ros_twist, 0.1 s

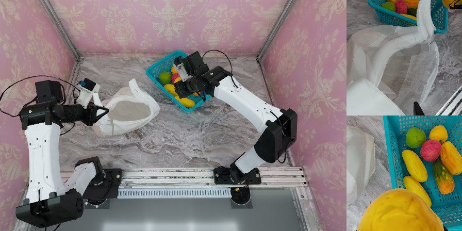R 329 -64 225, 50 31 -81, 53 -85 0, 62. L 196 237 261, 50 -56 -66, -57 -79 24, 20. Camera -164 -15 872, 48 -1 -88, -1 -100 1

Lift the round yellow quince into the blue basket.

right_twist: {linear: {x: 0.218, y: -0.113, z: -0.108}, angular: {x: -0.09, y: 0.12, z: 0.06}}
right_gripper: {position: 0.057}
left_twist: {linear: {x: 0.019, y: -0.018, z: -0.004}, angular: {x: 0.05, y: 0.06, z: 0.02}}
left_gripper: {position: 0.009}
